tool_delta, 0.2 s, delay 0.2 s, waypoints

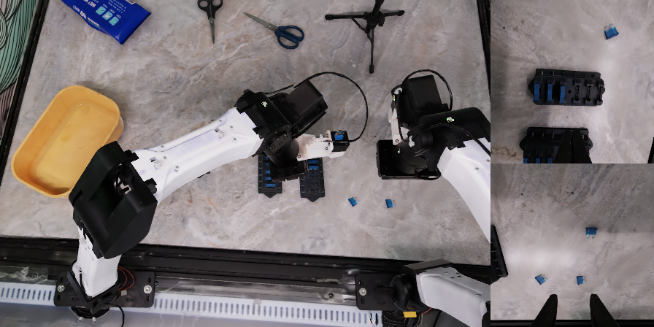R 266 740 230, 4 99 12, 100 -4 -1, 30. L 82 773 239, 34 94 -7, 9 -11 -99, 0. Camera 845, -3 95 31, 100 3 0

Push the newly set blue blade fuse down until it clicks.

R497502499501485498499 L499526483545485511500
